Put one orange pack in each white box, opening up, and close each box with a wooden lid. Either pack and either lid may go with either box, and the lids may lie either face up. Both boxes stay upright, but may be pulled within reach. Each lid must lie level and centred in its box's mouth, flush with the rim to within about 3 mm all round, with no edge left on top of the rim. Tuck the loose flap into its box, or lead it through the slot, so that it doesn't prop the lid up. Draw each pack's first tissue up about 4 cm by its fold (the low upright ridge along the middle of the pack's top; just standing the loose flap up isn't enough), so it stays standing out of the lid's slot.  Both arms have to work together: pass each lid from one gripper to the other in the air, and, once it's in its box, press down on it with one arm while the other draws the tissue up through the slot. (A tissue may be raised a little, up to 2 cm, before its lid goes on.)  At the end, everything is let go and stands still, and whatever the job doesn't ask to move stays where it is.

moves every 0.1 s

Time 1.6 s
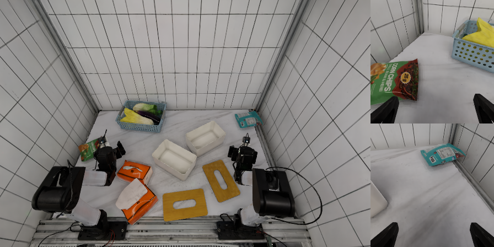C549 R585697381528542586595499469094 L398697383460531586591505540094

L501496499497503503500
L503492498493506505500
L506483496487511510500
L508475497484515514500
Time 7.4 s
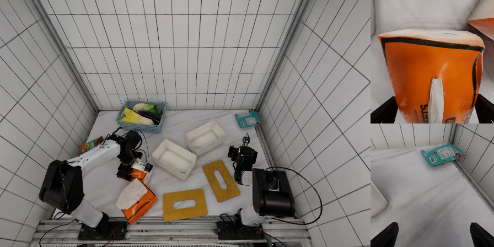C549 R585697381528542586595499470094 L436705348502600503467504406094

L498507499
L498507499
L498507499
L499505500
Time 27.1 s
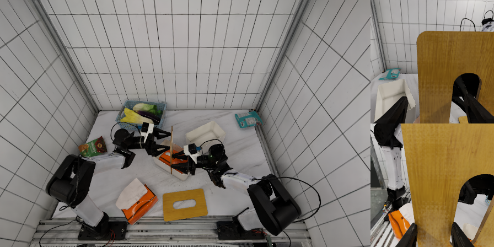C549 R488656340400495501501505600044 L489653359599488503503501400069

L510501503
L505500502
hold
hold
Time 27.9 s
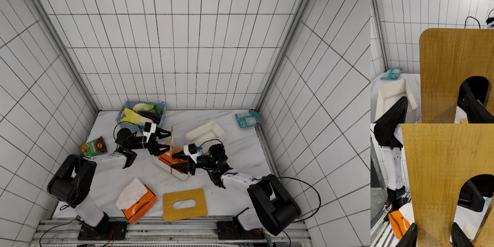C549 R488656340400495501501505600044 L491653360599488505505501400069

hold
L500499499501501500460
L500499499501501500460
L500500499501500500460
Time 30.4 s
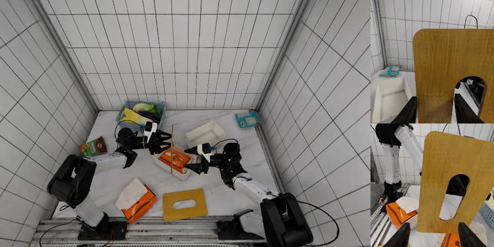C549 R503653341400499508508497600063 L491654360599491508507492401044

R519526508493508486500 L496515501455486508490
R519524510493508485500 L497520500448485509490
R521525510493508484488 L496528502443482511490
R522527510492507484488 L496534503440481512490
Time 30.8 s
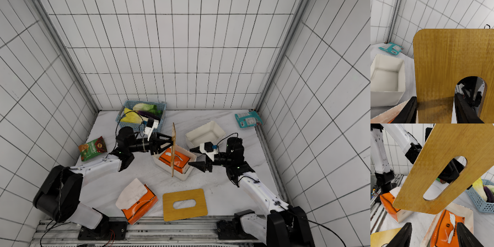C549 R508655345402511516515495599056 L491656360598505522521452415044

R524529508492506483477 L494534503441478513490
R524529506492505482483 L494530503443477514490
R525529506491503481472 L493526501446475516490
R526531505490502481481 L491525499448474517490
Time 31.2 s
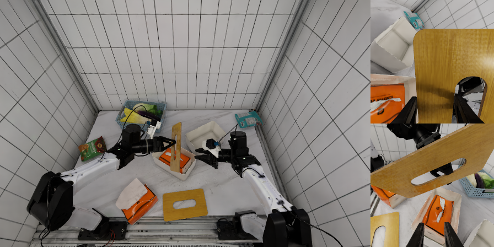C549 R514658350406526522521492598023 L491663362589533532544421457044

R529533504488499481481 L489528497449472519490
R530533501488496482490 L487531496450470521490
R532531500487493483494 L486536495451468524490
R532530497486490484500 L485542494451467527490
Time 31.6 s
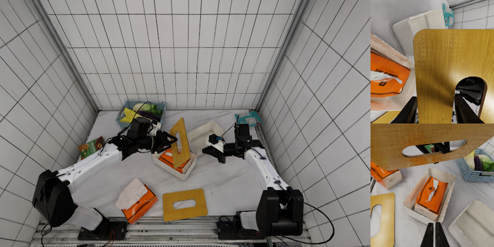C549 R523664356412543520518493598004 L492666363572561533563422506044

R529526493486489487500 L482545492454465531490
R524523488486488489500 L479543490457464533490
R515517482487491493500 L476540487462465535490
R507512480488494497500 L474537485466466536490
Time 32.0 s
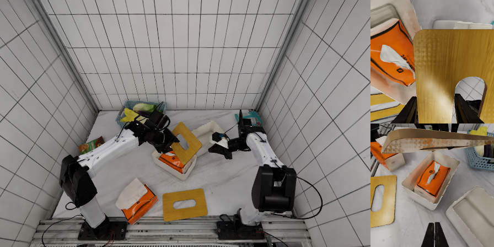C549 R530669359416553510509495599004 L493674365544587523571451551044

R503508481489497499500 L471536483470468537490
R502506485490499500500 L470535481472469537490
R501506488490500501500 L468535477476474533490
R501505490491500501500 L466534475480479528490
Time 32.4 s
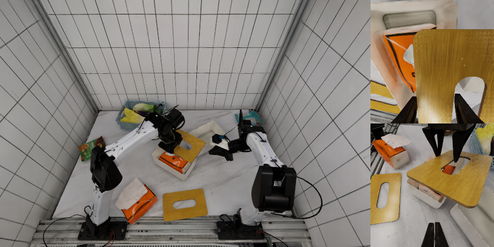C549 R530669356417555507507497600004 L491684365514599510563484576044

R501505491491500501500 L467529473486486521490
R501504493493500501500 L472522476491492514490
R500502496496500501500 L479515481494496510490
R500500498 L483508484496498507490
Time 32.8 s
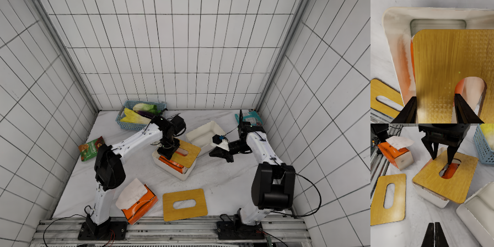C549 R530671355416554504506503600004 L486692361503600502557497582044

L488497489498499505490
L488496489498499505490
L488496489498499505490
L488496489498499505490
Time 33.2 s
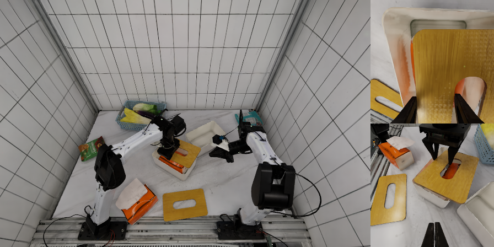C549 R530671355416554503506503600004 L486692361502600502557497582044

L489496489498500504490
L490496491498500503490
L493497494
L497499497
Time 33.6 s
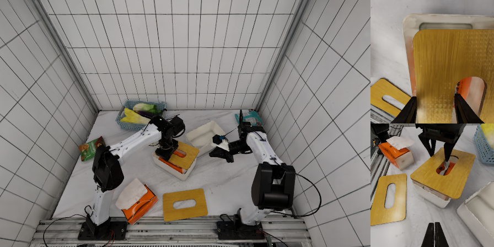C549 R530671355416554504506503600004 L484690359499600501557500582044

L499501499
hold
hold
hold
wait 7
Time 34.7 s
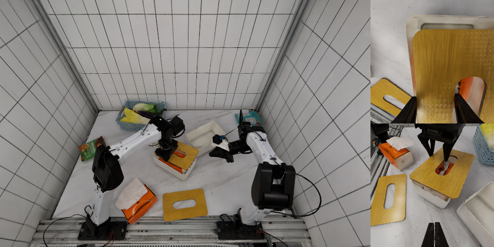C549 R530671355416554504506503600004 L483690359499600500557501582044

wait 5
L499504500499500501490
L498507500
L498510500
L498512500
L500511501
L500509502
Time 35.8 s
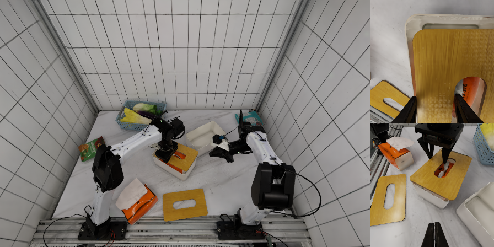C549 R530671355416554504506503600004 L483693358498600500557502582044

L500506502
L500500500
L500500500500500500490
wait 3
L499501498
L498502497
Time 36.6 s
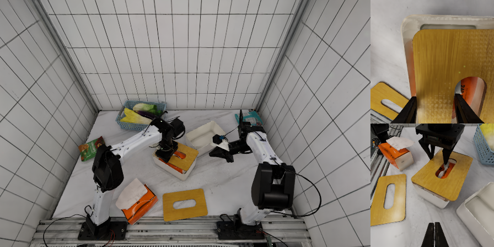C549 R530671355416554504506503600004 L483694359498600501557501582044

L496502495
L495501493
L494501491
L493500490
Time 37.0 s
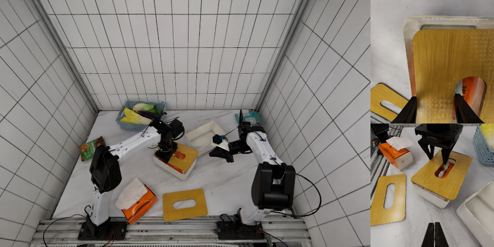C549 R530671355416554504506503600004 L482694358499600502557499582044

L494500491
L495499492
L497499494
L497499494
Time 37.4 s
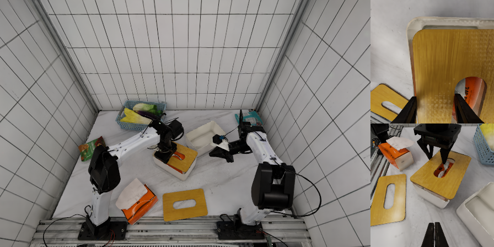C549 R530671355416554504506503600004 L482694358499600502557499582044

L497499494
L497499494
L497499494
L497499494
L497499495
L498499495
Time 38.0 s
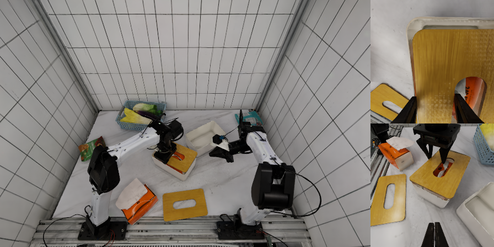C549 R530671355416554504506503600004 L481694357498600502556499583044

L498499496
L498499497
L499500498
hold
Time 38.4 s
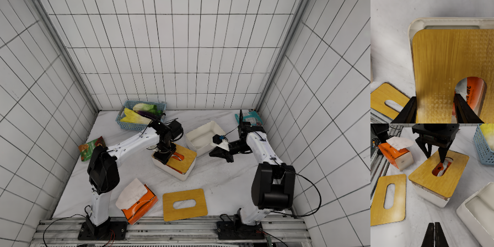C549 R530671355416554504506503600004 L481694356497600500556501583044

hold
L502500502
L503500503
L503500503
L503500503
L502500503
L502500503
L503500503
L503500503
L502500503
L502500503
L502500503501500499514
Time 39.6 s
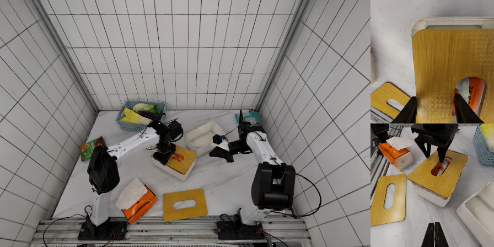C549 R530671355416554504506503600004 L480694356497600499556502583044

L502500502501500499513
L502500502501500499512
hold
hold
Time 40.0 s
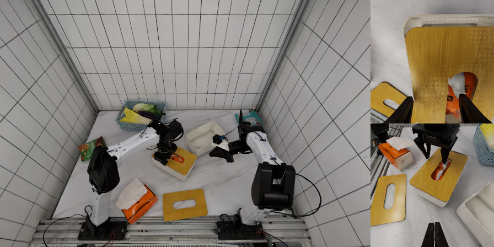C549 R530671355416554504506503600004 L482694357499600501556500583055

L498500498
L496502497499500501505
L495504496499500501505
L494506495499500501509
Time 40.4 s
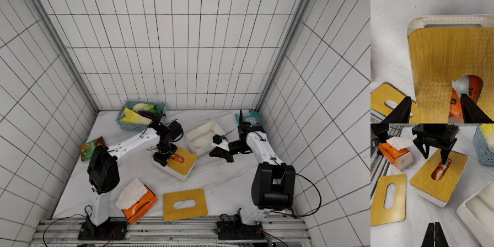C549 R530671355416554504506503600004 L481695356498600500556502583061

L494505496500500500507
L495504498501500499506
L496504499
L497505500
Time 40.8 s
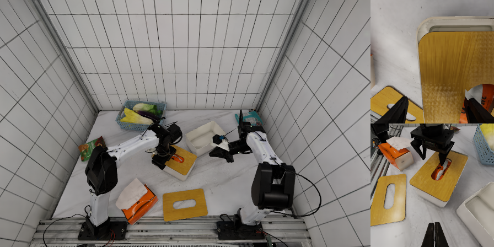C549 R530671355416554504506503600004 L479698354497600499556503583068

L497506500
L498503501
L499501502
hold
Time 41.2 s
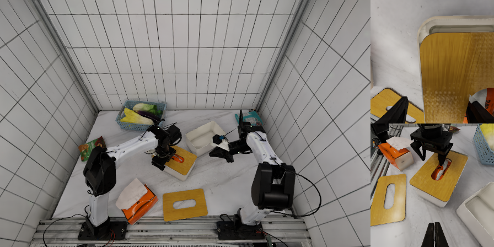C549 R530671355416554504506503600004 L479699354498600500556501583068

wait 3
L498500502
L497500502
L495500504
L494500505
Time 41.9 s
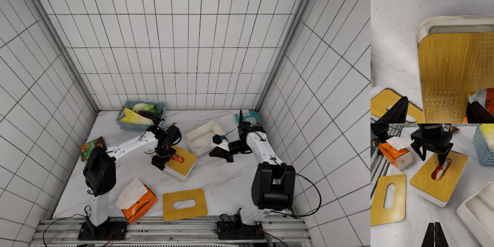C549 R530671355416554504506503600004 L479699354498600500557501582068

L493500506
L491500507
L490501508
L490501508
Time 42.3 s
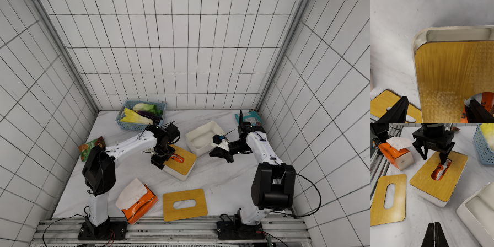C549 R530671355416554504506503600004 L478699355500600500558501582068

L490501507
L489501507
L490501506
L490501506
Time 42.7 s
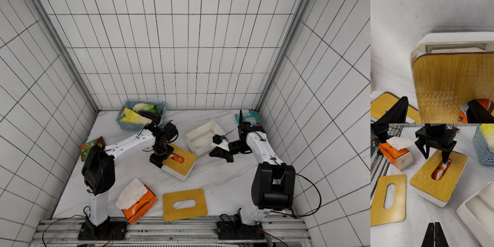C549 R530671355416554504506503600004 L476699357500600500557500582068

L492501504
L493501503
L494501502
L495501502
L495501502
L495501502
L495501502
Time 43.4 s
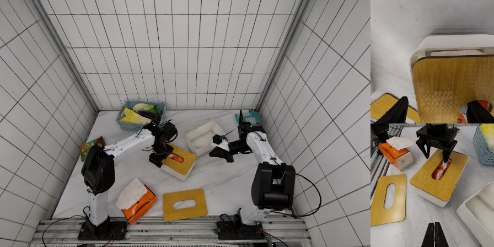C549 R530671355416554504506503600004 L476699358500600500557500582068

L495501501
L496501501
L497501500
L497501500
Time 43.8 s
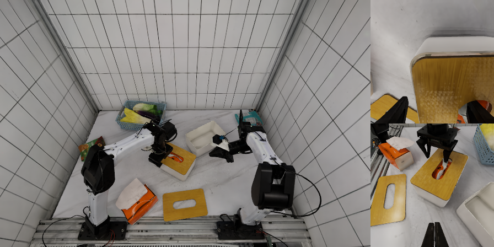C549 R530671355416554504506503600004 L475699358500600500557500582068

L498501499
L498501499
L498501499
hold
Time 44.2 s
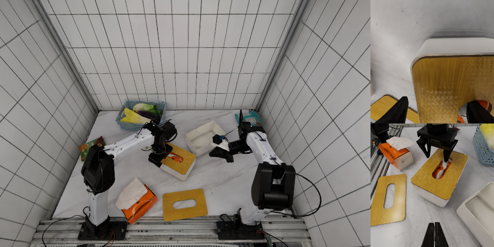C549 R530671355416554504506503600004 L475699358499600501557500582068

hold
hold
hold
hold
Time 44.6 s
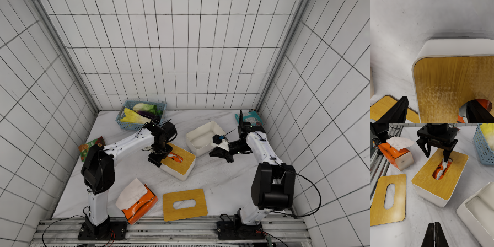C549 R530671355416554504506503600004 L474699358498600501557501582068

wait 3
L500501500
L498500501
L497500502
L496500502
L496500502
L497500502
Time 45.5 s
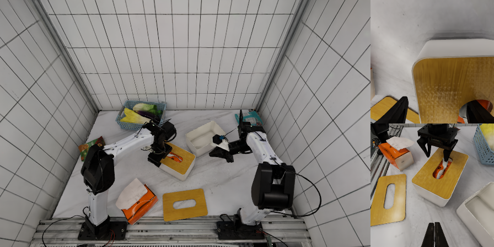C549 R530671355416554504506503600004 L474699358498600500557501582068

L498500501
L498500501
L498500501
L498500501
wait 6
R492503500 L503493498
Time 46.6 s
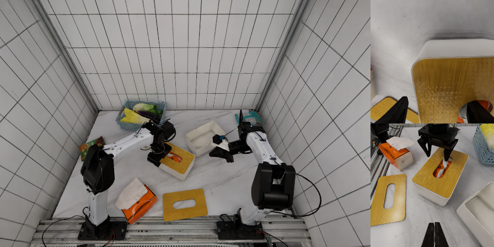C549 R530671355416554504507503600004 L473699359498600500557501582068

R484506501499500499500 L506487496
R466514503500501498500 L509474495
R450518505502500497500 L512462494
R443520508503502498500 L521460496500499499500
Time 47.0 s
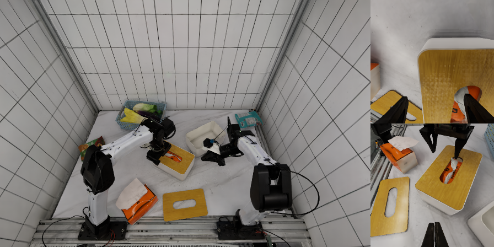C549 R518678352417555497502509600004 L474692359498600500556501583068

R443518516505505499500 L529468494499498499500
R455512522507507501500 L531490502497498501500
R465505523508507502500 L529509510496498502500
R480498523508507502500 L523518516496499501500
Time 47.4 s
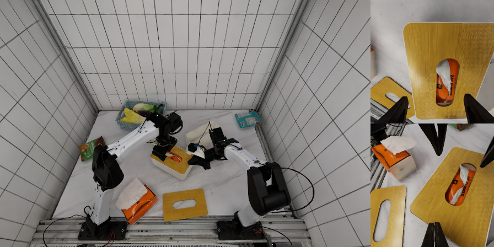C549 R504684352417555497503509600004 L482687361498600499555502584068

R490496520507506501500 L520516516
R496496515505504501500 L515507509499500499460
R497497510504502500500 L512501505500501498460
R497498508504502500500 L509499501500501498469
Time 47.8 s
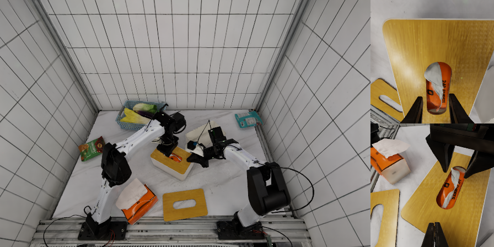C549 R504683355416554502507507600004 L484690364496600498554504584027

R497498507504501500500 L509500501500501498490
R498499506503501500500 L510500502500501497495
R498499503 L511500502
R499500502 L510501501
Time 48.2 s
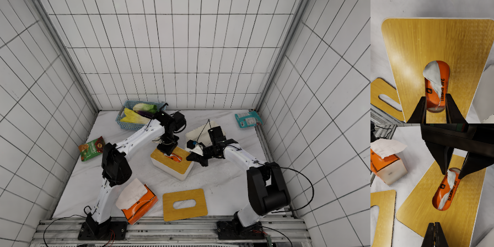C549 R503683356416554504508505600004 L485690364497600498554503584020

L507502500
L505502500
L504501501
L503500501
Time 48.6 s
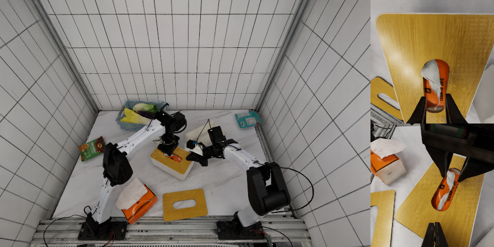C549 R503683357416554504508504600004 L485691364498600497554504584020

L502499501
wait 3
R500504499
R499510499
R499515499
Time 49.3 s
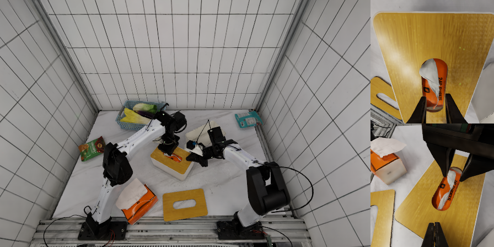C549 R503684356416554504508505600004 L486690364499600497554503584020

R498517499
R498515500
R498511502
R499510503
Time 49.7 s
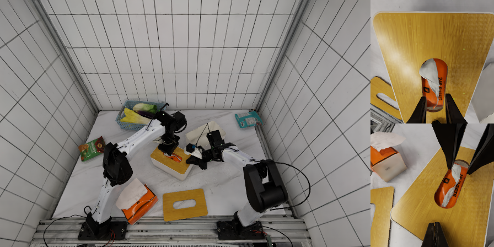C549 R502689356416554503507505600004 L486690364499600497554503584020

R499510503
R499514501
R500514499
R502514498498501497500
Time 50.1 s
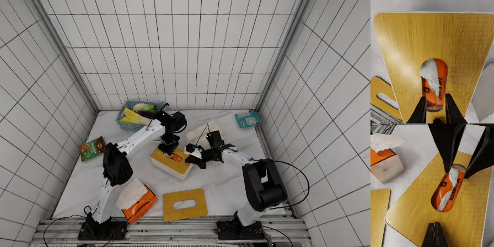C549 R501689357414551505506502600004 L486690364499600497554503584020

R503513497497501496500
R504514497497501496500
R504513497497501496500
R504513497497501496500
R504513497497501496500
R504513497497501496500
R504512497497501496500
R504512497497501496500
R504512496497501496500
R504512496497501496500
R504511496497501496500
R504511497497501496500
R504511496497501496500
R504511496497501496500
R504511497497501496500 L501503499
R504510497497501496500 L502506499
R504510497497501496500 L501506499
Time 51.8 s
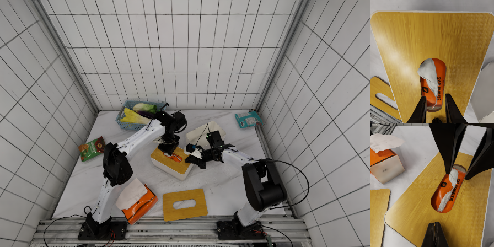C549 R501689357414551505506502600004 L486691365499600498554502584020

R504510497497501496500 L501509497
R504510496497501496500 L501511495500501502500
R504510497497501496500 L501510495
R504510497497501495500 L502509495
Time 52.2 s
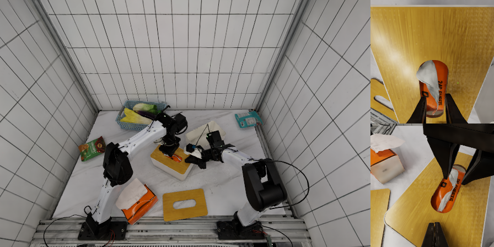C549 R501689357414551505506502600004 L487693364499600497555503583020

R504509496497501496500 L501508497
R504509497497501496500 L499507498
R503508497497501496500 L499506498
R503508497497501496500 L499506498
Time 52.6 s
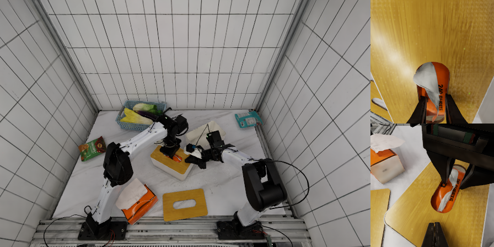C549 R501689357414551505506502600004 L487696364498600497555503583020

R503508497497501496500 L498505498
R503507497497501496500 L498505498
R503507497497501496500 L499505499
R503507497498501496500 L499504498
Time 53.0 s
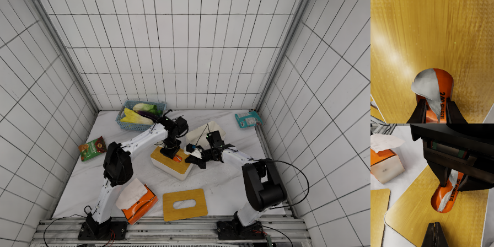C549 R501689357414551505506502600004 L487699364498600496555504583020

R503507497498501496500 L499503498
R503507497497501496500 L500500500500500500500
R503506497497501496500
R503506497498501496500
